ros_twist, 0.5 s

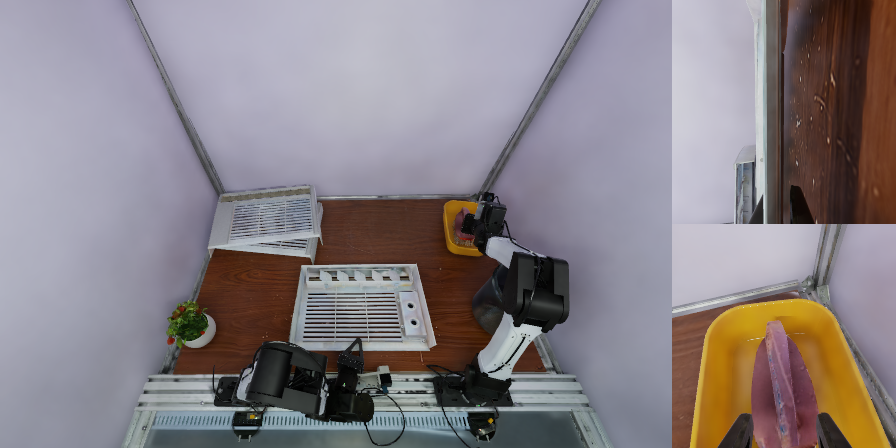R 518 -433 128, 80 -25 -55, -29 -96 1, 41. L 117 6 44, 93 -33 -16, -18 -3 -98, 11. Camera -112 53 891, 63 2 -78, 0 -100 -2

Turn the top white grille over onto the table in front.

right_twist: {linear: {x: 0.000, y: 0.000, z: 0.000}, angular: {x: 0.00, y: 0.00, z: 0.00}}
right_gripper: {position: 0.040}
left_twist: {linear: {x: 0.000, y: 0.000, z: 0.000}, angular: {x: 0.00, y: 0.00, z: -0.01}}
left_gripper: {position: 0.000}
